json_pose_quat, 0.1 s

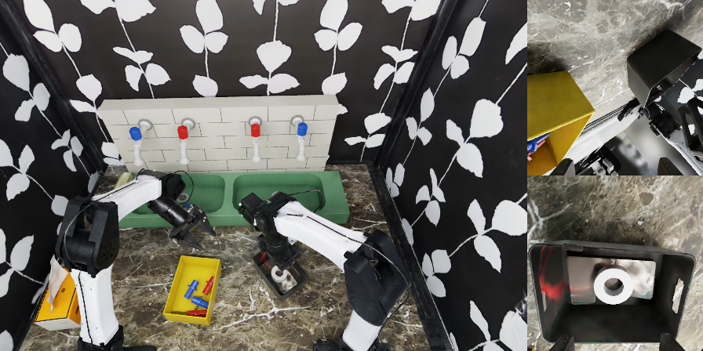R 229 -126 130, 6 -14 -99, -80 -60 3, 60. L 294 94 122, -36 -70 -62, 38 -71 59, 56. Camera -143 -71 889, 67 -1 -74, -1 -100 0
{"right": {"position": [0.229, -0.126, 0.130], "rotation": [0.048, 0.892, -0.446, 0.058], "gripper": 0.060}, "left": {"position": [0.294, 0.094, 0.122], "rotation": [0.363, 0.892, 0.114, -0.246], "gripper": 0.056}}

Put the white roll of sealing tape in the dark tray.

{"right": {"position": [0.229, -0.126, 0.137], "rotation": [0.041, 0.892, -0.447, 0.059]}}
